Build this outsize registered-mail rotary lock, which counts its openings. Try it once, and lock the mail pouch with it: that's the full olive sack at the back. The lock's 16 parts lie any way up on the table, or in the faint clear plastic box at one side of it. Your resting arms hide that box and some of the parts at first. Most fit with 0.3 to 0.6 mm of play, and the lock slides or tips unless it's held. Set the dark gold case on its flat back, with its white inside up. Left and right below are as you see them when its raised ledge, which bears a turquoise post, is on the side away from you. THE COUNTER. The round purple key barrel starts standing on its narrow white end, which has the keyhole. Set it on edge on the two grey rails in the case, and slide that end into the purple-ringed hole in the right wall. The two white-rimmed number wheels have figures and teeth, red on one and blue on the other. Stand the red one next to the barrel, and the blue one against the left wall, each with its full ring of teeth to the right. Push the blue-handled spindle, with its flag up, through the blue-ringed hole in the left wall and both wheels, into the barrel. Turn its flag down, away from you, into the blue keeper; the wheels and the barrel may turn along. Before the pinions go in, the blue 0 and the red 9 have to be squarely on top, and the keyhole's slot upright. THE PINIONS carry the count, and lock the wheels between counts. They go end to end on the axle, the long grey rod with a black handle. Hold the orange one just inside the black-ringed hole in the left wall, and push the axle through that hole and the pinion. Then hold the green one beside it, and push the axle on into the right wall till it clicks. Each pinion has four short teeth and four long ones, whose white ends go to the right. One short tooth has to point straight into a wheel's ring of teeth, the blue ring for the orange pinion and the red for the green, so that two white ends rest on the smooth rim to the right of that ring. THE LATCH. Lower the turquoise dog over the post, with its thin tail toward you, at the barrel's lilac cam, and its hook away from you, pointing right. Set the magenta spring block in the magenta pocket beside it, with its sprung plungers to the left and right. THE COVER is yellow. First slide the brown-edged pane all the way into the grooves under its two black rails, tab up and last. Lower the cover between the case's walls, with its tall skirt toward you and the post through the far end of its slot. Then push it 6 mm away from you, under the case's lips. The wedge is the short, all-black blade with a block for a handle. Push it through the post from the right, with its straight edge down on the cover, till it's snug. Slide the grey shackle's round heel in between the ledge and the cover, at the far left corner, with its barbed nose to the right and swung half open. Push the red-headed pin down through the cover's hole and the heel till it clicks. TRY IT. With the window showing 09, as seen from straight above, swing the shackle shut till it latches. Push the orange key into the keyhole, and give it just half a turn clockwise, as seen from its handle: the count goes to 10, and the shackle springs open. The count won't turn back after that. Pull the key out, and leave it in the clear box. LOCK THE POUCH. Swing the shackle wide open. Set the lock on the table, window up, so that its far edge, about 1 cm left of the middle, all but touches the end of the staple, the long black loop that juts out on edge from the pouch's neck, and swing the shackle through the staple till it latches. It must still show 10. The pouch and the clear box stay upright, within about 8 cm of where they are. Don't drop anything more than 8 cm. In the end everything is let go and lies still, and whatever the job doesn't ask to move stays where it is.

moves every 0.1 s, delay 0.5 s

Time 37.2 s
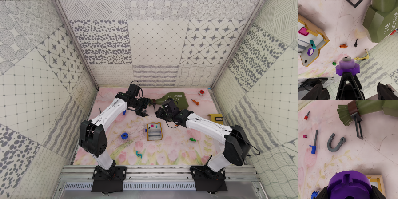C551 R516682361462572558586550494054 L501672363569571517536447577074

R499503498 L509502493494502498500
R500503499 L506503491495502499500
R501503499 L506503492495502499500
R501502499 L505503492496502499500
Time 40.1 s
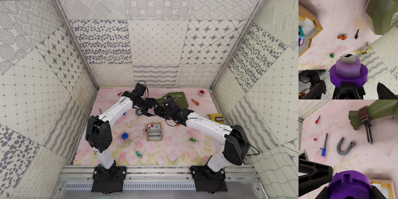C551 R513678364457568559583556497054 L510673362573568508536451579073

L501516504499497502500
L500514504499497502500
L499514503499497503500
L498514502498497503500
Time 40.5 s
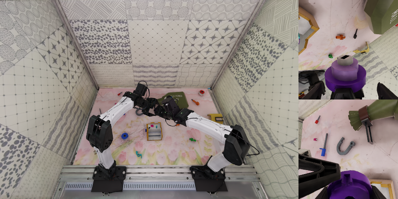C551 R513678364457568559583556497054 L512674363573567509536450578073

L498514502498498503500
L498514502498498503500
L498512502498498502500
L499508501
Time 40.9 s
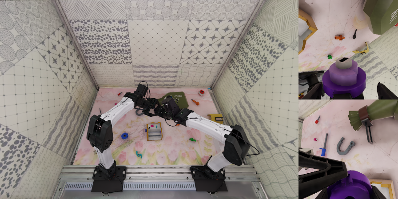C551 R513678364457568559583556497054 L513674363574567510536449578073

L499503501
hold
hold
hold
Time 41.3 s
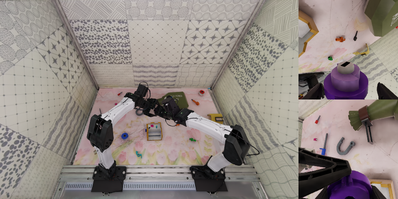C551 R513678364457568559583556497054 L513677364572569510536451579073

hold
L500500499500500500460
L500500499500500500460
L500499500500500500460
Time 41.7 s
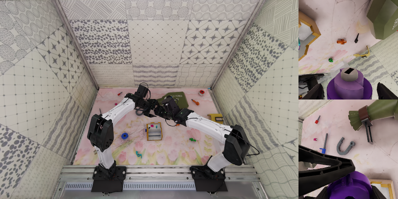C551 R513678364457568559583556497054 L513678364572569510535451580073

L500499500500500500460
L500499500500500500460
L500499500500500500460
hold
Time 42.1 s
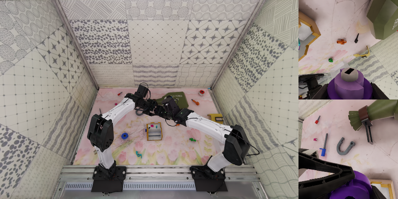C551 R513678364457568559583556497054 L513678364572569510535451580054

hold
hold
hold
R500500500499500500514
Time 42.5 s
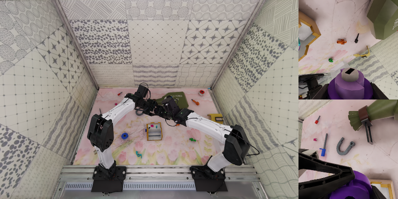C551 R513678364457568559583556497054 L513678364572569510535451580054

R500500500499500500513
R500500500499500500512
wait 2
R499498501
R498498501
R498498501
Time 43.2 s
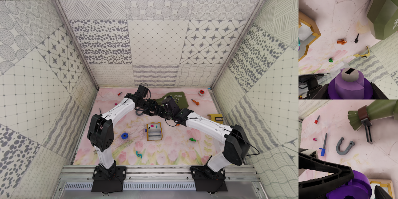C551 R513679363457568559583555497065 L512678364572569510535451580054

R498498501
R499498501
hold
hold
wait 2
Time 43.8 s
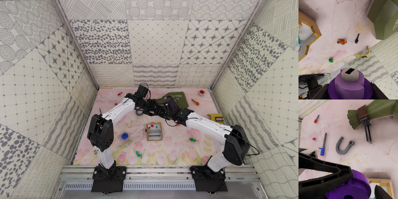C551 R513678363457569559583555497065 L512678364572569510536452580054

R502497497 L500499500
R505493494
R514486486500499499500
R523478480500499498500
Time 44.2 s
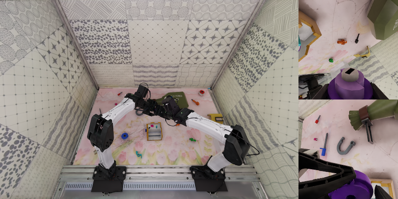C551 R513678363457568559583555497065 L512678364572569510536452580053

R533483478498496495500 L500502498504503502490
R541498479495493491500 L500503495508507504490
R543515481492491488500 L499505494511509506490
R543527478490488488500 L499506492513511507490
R542530474489486489500 L498507491514512508490
R542527473489485491500 L497507491514512508490
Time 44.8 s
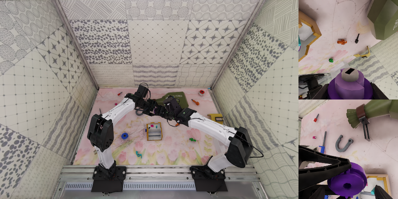C551 R517673359457569558584555497065 L512678364572569510536452580053

R528517478493487494500 L496506491511509507490
R526517477493486497500 L495505491511510507490
R528519476493486499500 L495504491512511507490
R536522474492486500500 L495503490513512508490
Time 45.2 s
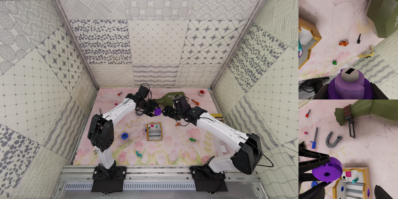C551 R531677357461577550588547498065 L513679363569571511545446571053

R527516478494488500500 L496502491511509506490
R523515477495487503500 L495502490511510506490
R525516476496486505500 L495501490512511506490
R532520474495487507500 L495500490514512507490
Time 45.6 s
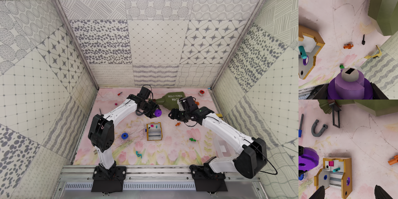C551 R541681353460582540590543503065 L513682362566575511554443562053

R522514478497489505500 L495498491512510505490
R518513477499488508500 L495498491512510506490
R520514475500487510500 L495499492513511506490
R530517474500489513500 L495500491514512507490
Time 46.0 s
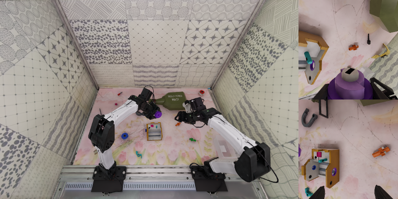C551 R552686350456583533589545506065 L513684360562577511563442552053

R519513478501490510500 L495500491511510506490
R501506481501489508500 L495500491514512507490
R489503485500490506500 L495501490516515509490
R489503487499493505500 L494502488519518510490
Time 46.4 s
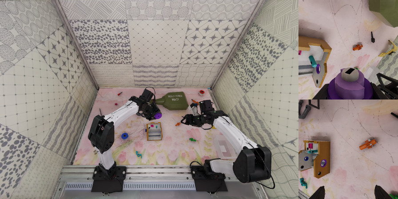C551 R563690347450581529586550509065 L513685359559580512570441540053

R492505488498495504500 L495502489520520511490
R493505488497496503500 L494502490520520511490
R494504490497497502500 L495502492521521511490
R496502494 L494502491521521512490
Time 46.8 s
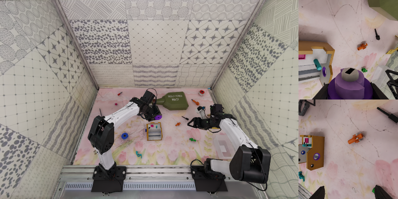C551 R570692344444578529583555514065 L513687356555582513578443526053

R497501497 L495502492521521512490
R499501498 L495501493521521512490
L495501494521521511490
L495501495521521511490
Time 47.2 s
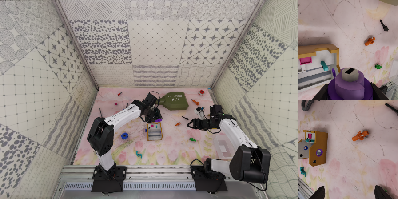C551 R569693342441577526581557516065 L513689352550585515586449502053

L496500495521522511490
L496499496521522511490
L496499496520522512490
L496500496520522512490
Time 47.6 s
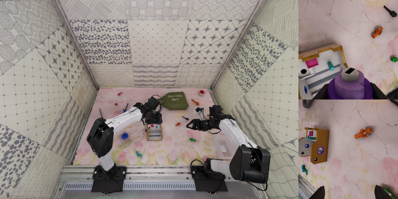C551 R568693341440576525580557516065 L513692349543589518589461477053

L496500496520522512490
L495501496520522512490
L496500496520521512490
L496499497519521512490
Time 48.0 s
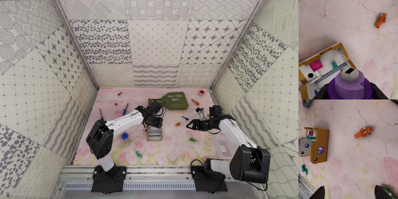C551 R568693341440576525580557516065 L513694346537590522585476453053

L497498497519521512490
L496498498519521512490
L496498497519521513490
L496499497518521513490
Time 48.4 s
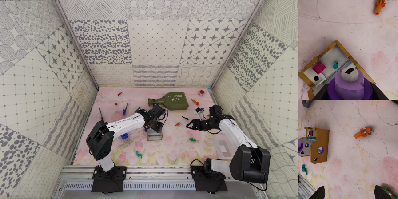C551 R568693341440576525580557516065 L513697343531591526574494433053

L496499497518521513490
L496499498518521513490
L496498498518521513490
L497497498517520512490
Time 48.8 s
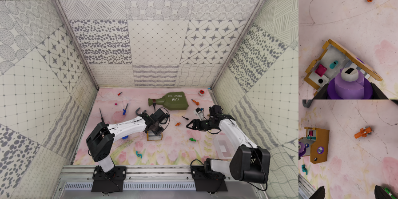C551 R568693341440576525580557516065 L513699340526591532557512419053

L496497499516519512490
L496495500514515510490
L496496500514514509490
L497496499514515510490
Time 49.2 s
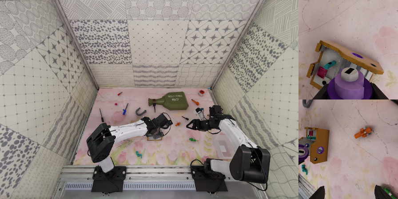C551 R568693341440576525580557516065 L513701337521590537536529411053

L496497499513513509490
L497494502510509505490
L496493504508505502490
L496493505506502500490
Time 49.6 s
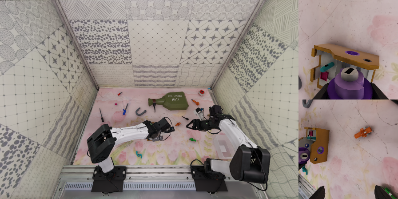C551 R568693341440576525580558516065 L513702336518589543516540410053

L496493504505501500490
L496493503505500499490
L496493503505500499490
L497494503504500499490
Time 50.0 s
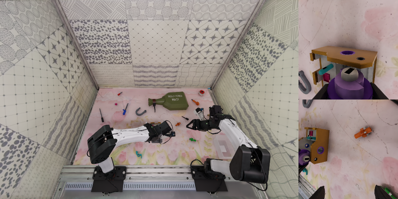C551 R568693341440576525580557516065 L513703334516587546502546411053

L499496502
hold
hold
hold
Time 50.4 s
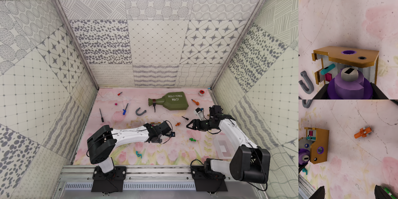C551 R568693341440576525580557516065 L512703335517586548502548413053

hold
hold
L500507504
L499515508500499500490
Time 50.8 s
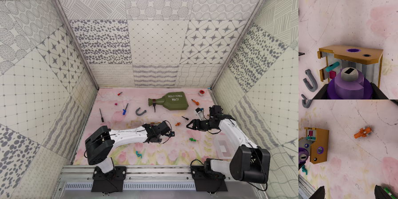C551 R568693341441577525580557516065 L512702336517585550502551414053

L499521511
L500525511
L500523510
L501523508499499500490
L502520507
L502520507
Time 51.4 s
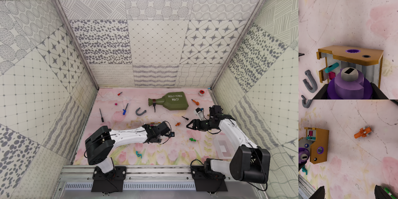C551 R568693341441577525580557516065 L512703336518584551502552414053

L501520507
L501518505
L500517504
L500517503497500501490
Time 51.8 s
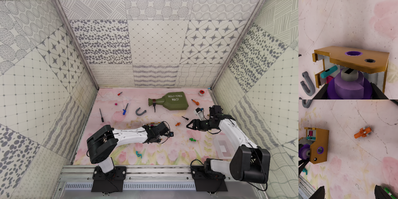C551 R568693341441577525580557516065 L512707338518583552503553415053

L499519503497500502490
L499520502497500502490
L499518501497500502490
L499515501497500502490
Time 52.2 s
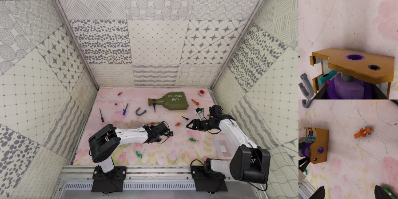C551 R568693341441577525580557516065 L512709340519583553504553416053

L499513501497500501490
L499512501497500501490
L499513501497500502490
L499513500496500502490
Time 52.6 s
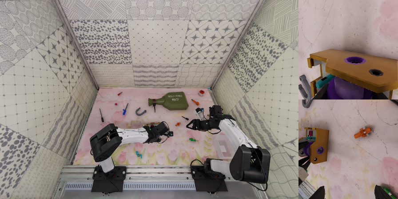C551 R568693341441577525580557516065 L512711341518583553503554416053

L499511500497500502490
L500505500
hold
hold
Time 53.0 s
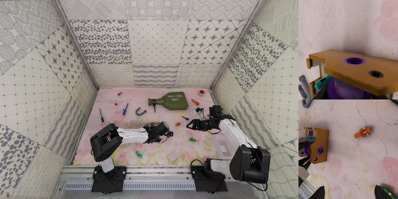C551 R568693341441577525580557516065 L512712341519582553504554416053

hold
L504499499
L507499499
L509499499
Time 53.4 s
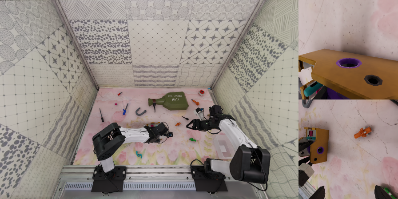C551 R568693341441577525580557516065 L512715341517584551503552414053

L510499499
L510499499
L511499499
L509499500
L508499499
L507499499
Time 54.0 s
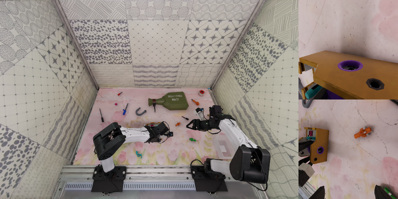C551 R568693341441577525580557516065 L513715341517584551503552414053

L507499499
L507499499
L507499499
L506499499
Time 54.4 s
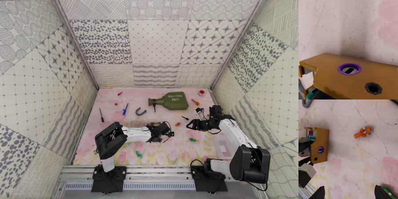C551 R568693341441577525580557516065 L514715341516585551502551414053

L505499499
L503500499
hold
hold
L501500500500501499514
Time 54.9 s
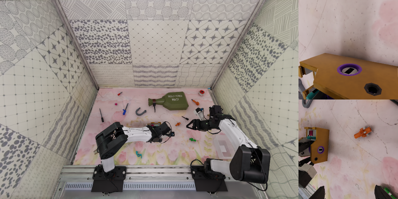C551 R568693341441577525580557516065 L515714341515584552503552415053

L500500500500500500508
L500500500500500500507
L497501500
L495501501
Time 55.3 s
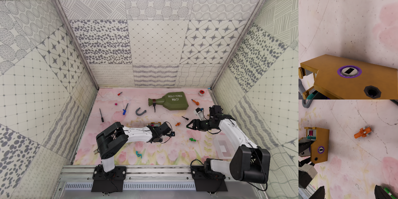C551 R568693341441577525580557516065 L515714342516584552503552415053

L495501501
L495501501
L495501501
L496501501
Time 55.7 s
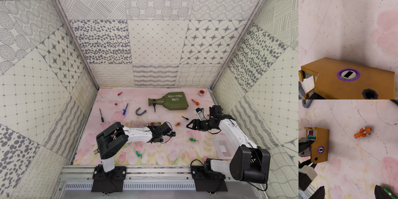C551 R568693341441577525580557516065 L516714341518584552503552415062

L496501500
L497501500
L498500500
L498500501
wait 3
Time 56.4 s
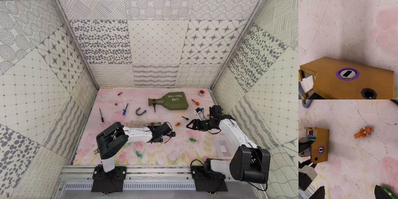C551 R568693341441577525580557516065 L516715341517584551503551414062

R506490510503502497511 L500497498
R512480520507504493511 L500495497
R516473526509505491505 L500494496
R520479532509506491500 L500492496
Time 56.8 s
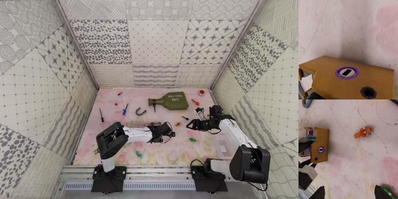C551 R568693341441577525580557516065 L516715341516584551503552414062

R524489534507507491500 L502489496
R527497538506508491500 L502486495
R530501544507508490500 L502478490
R530501547509508490500 L501470486
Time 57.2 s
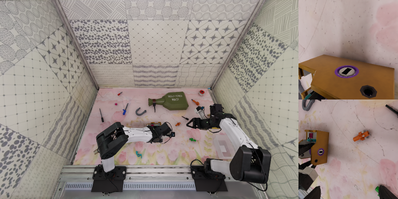C551 R570690344443577528582554517076 L515715341515585551502551414062

R530500548510508491500 L500464482500501497500
R531501549510508491500 L499459486498498495500
R532501551511508491500 L495459491496494494500
R531502551511507491500 L493460494495492494500
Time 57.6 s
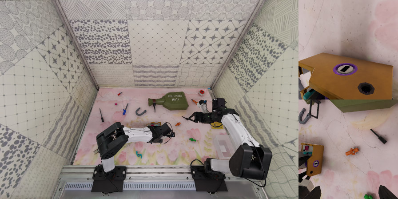C551 R576685355453580537588544517076 L514714340513585551502552414062

R531503551511508491500 L489465494492490493500
R532503551511508491500 L486470494490489492500
R532503551511508492500 L484474495489488491500
R533503551512509492500 L482477496488488490500
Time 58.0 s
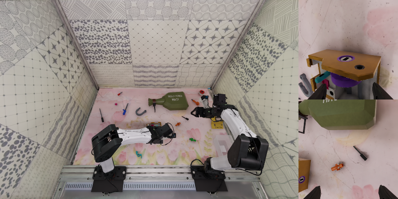C551 R583686367461580546592536514076 L515705336515585551504551414062

R533504551512509492500 L483478496488488489500
R533504551512509492500 L484478495489488489500
R534504552512509492500 L484479495489488488500
R534504552512509492500 L484479495489488488500
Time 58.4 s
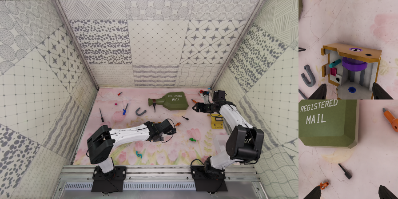C551 R590688380470579553595528512076 L512696336514587547515545412062

R534504550512510492500 L484480496489488488500
R534506550513510492500 L485481496490488487500
R534507550513510493500 L485482496490488487500
R535507550513510493500 L485483496490489487500
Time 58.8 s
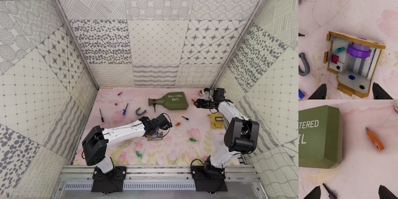C551 R597691392478576561597521508076 L506692336515590541530535411062

R535508549513511493500 L484485495490489487500
R535508549514511493500 L484486495490489487500
R535509547513511493500 L485486494490489487500
R534511547514512493500 L484489493490489487500
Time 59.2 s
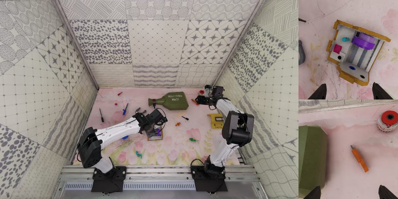C551 R604695405487572568599514503076 L500689337517592535545524414062

R534512547514512493500 L484491493490489487500
R532513545515512493500 L484492492490490487500
R530519541515512493500 L484495492490490487500
R527524536516513493500 L484496491490490487500
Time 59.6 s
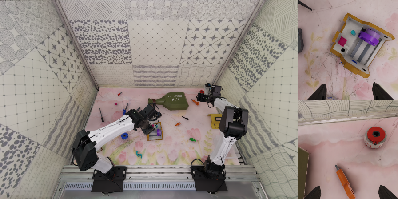C551 R611700417496567574600509497076 L494685339521593530558513420062

R524526532516512494500 L485497491490490487500
R519515524513510495500 L483497492490488485500
R516500517511507496500 L481497492489487483500
R512487513510505497500 L480498493489485482500
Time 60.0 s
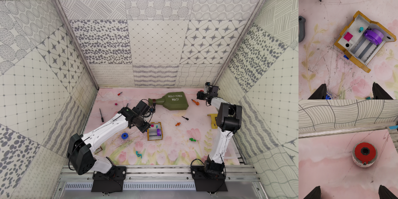C551 R617706429506560580599504489076 L489683340527592527569501428062

R510485512509504498500 L481498493489485481500
R508490509507503499500 L484501493489486480500
R507493507506503499500 L485503493490486479500
R506496506505502499500 L488505495491486478500
